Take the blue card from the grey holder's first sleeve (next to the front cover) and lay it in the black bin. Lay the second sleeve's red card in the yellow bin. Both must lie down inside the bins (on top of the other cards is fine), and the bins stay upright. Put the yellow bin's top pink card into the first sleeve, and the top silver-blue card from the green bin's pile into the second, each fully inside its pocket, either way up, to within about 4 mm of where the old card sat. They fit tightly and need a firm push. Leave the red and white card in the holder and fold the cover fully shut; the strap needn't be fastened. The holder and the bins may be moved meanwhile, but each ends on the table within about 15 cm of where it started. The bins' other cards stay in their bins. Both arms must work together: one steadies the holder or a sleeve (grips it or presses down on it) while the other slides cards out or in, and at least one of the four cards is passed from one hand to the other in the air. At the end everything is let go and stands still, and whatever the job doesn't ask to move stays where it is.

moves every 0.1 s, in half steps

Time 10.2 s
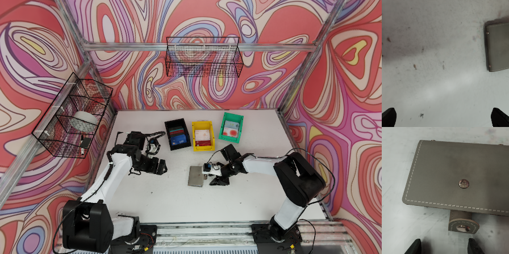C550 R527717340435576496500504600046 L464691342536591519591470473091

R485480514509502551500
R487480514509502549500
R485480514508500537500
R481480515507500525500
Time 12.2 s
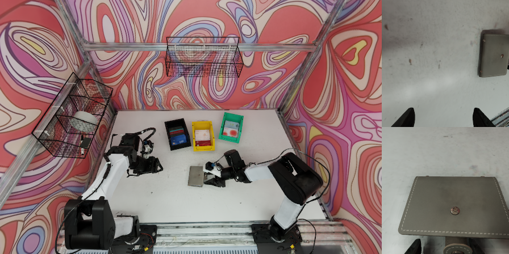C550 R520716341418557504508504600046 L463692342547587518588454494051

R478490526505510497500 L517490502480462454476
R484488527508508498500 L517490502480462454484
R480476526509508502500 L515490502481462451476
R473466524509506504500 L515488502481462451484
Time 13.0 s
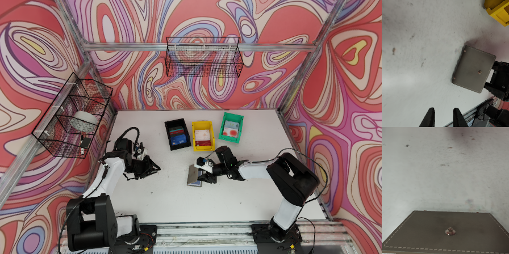C550 R508707344416554505508503600046 L464692342563574522570433526016

R420474527506508498500 L507486502501498489500
R420502527503510495500 L506488500501498489500
R427532527502510493500 L504490501502498491500
R431542528505512497500 L502492499
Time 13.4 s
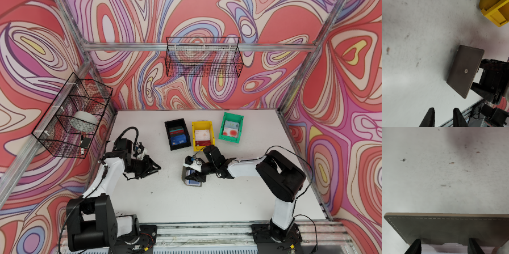C550 R496710344417556504508505600046 L465691342566572522567430527016

R442544530508510500500 L502494499
R450542532511510501500
R465518532513510503500
R480506526511510501500
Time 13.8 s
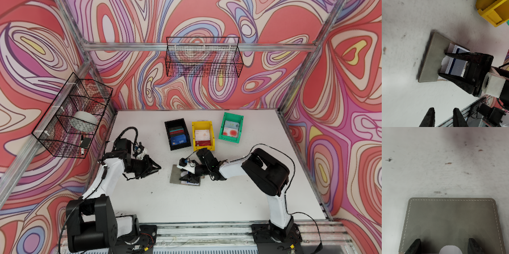C550 R489716346416554505508504600046 L465690342567571523566429526016

R512484515507508488500
R536464511505508478500
R550450508503508472500
R569444505503506464500
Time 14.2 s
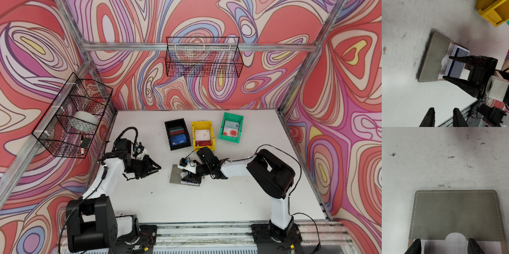C550 R493713344421561504509505599046 L465690342567571523566429526016

R581446508506506459500
R569464513507506465500
R578482507504504462500
R585496501503502458500
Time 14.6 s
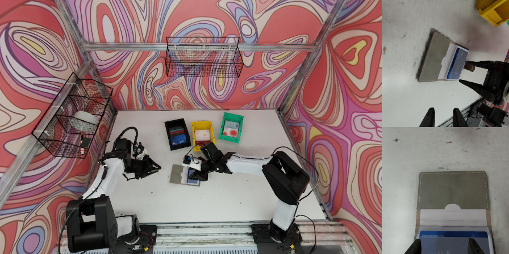C550 R502709344431572504510505599046 L465690342567571523566429526016

R571494504505502464500
R568484507508502467500
R560482509508500469500
R560482509509500471500
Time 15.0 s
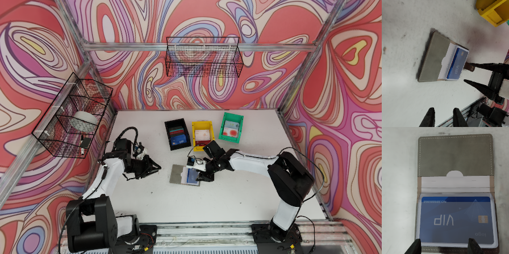C550 R511710343443582501511506599046 L465690342567571523566429526016

R554480511509500473500
R544488509508500475500
R532492512509500479500
R524496514510502481500
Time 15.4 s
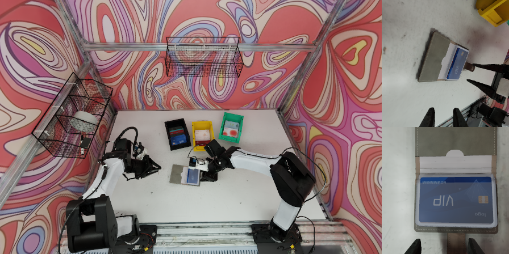C550 R516711342451587501511505599046 L465690342567571523566429526016

R520500513510502481500
R518504514508500481500
R518508512508500481500
R517510510506500482500
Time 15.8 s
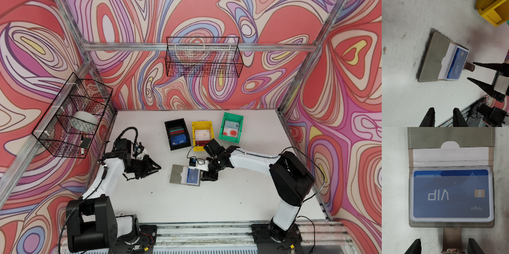C550 R517711343454589502512504599046 L465690342567571523566429526016

R515506509507500486500
R511500510507500488500
R509496510508498490500
R508496508506498492500
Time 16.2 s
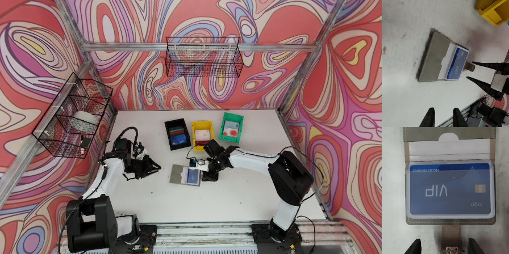C550 R518712343457590502512503599046 L465690342567571523566429526016

R506496509506498492500
R506498507504498493500
R505498503503500495500
hold
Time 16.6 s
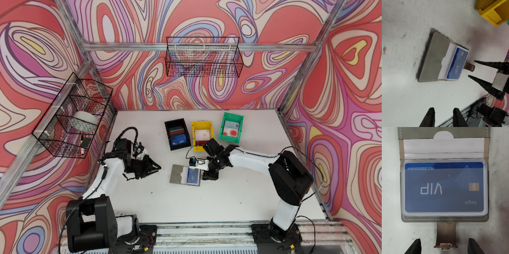C550 R519712344460591504512501599046 L465690342567571523566429526016

hold
hold
hold
hold
R486506502 L518518506502514491500
